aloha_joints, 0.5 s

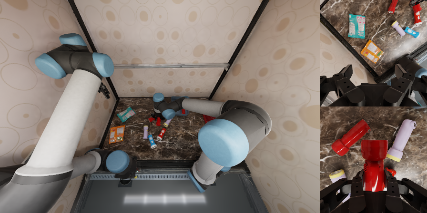R joints -149 -80 117 -126 -90 42, 349 61 126, -1 -1 -100, -19 -98 1, 34. L joints -188 -113 93 -70 -90 33, 319 396 468, 0 0 -100, -65 -76 0, 85. Camera -127 56 884, 64 -1 -77, -1 -100 0
[-3.275, -1.966, 1.616, -1.218, -1.569, 0.573, 1.00, -2.602, -1.397, 2.039, -2.205, -1.572, 0.732, 0.40]

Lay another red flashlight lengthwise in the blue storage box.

[-3.275, -1.966, 1.616, -1.218, -1.569, 0.573, 1.00, -2.705, -1.375, 2.014, -2.205, -1.573, 0.598, 0.00]
